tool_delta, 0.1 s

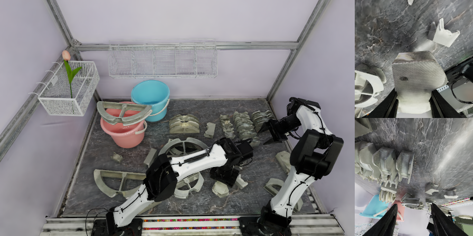R 422 737 486, -48 87 6, 18 16 -97, 60. L 198 775 279, 11 99 -12, 85 -16 -51, 50. Camera 864, 0 77 64, 100 0 0

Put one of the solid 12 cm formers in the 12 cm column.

R475504488506508482507 L519516475481503494458
